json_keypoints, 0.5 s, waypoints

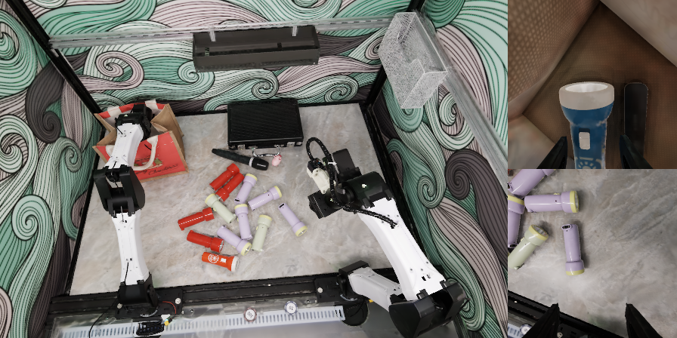R 213 -228 201, 30 16 -94, 40 -92 -2, 60. L 507 371 48, 7 31 -95, 75 -64 -16, 46. Camera -111 -27 979, 50 -2 -87, -7 -100 -2
{"right": {"points": [177.2, -247.2, 313.8, 197.1, -191.8, 201.8, 229.1, -265.1, 199.8]}, "left": {"points": [498.5, 334.0, 161.7, 531.2, 349.7, 42.7, 481.9, 392.1, 52.9]}}

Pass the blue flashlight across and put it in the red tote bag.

{"right": {"points": [180.1, -183.0, 284.0, 205.9, -133.6, 171.5, 228.8, -203.7, 170.1]}, "left": {"points": [490.6, 318.9, 230.1, 537.8, 365.7, 124.9, 487.5, 405.4, 140.7]}}
